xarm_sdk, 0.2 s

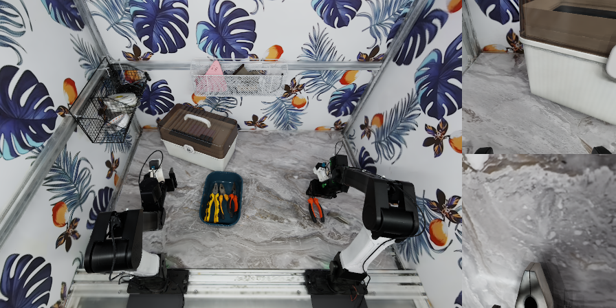R 340 -301 22, 23 28 -93, 0 -96 -28, 40. L 379 338 133, 97 9 -23, 10 -100 0, 63. Camera -134 61 882, 63 0 -78, 0 -100 1
right.set_servo_cartesian([339.7, -301.3, 22.0, -163.0, -12.9, -4.2])
right.set_gripper_position(359)
left.set_servo_cartesian([378.6, 337.9, 133.4, 179.1, -76.6, 6.4])
left.set_gripper_position(572)

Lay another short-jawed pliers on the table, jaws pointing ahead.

right.set_servo_cartesian([339.4, -290.4, 46.9, -164.2, -13.5, -4.6])
right.set_gripper_position(363)
left.set_servo_cartesian([378.5, 337.9, 133.2, 179.0, -76.5, 6.5])
left.set_gripper_position(581)
